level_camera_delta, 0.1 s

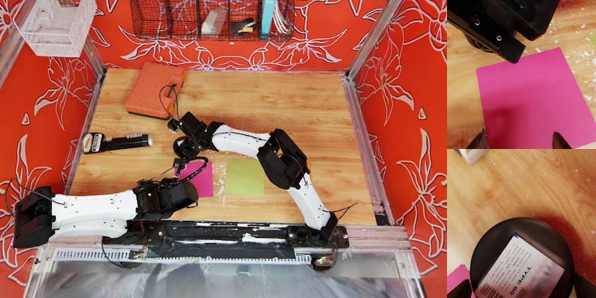R -130 892 498, -41 86 31, 59 0 81, 84. L -135 866 342, 15 70 69, 98 0 -22, 57. Camera 937, 1 88 48, 100 -1 0

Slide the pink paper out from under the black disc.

R506413504508501511477 L500500500500500500499
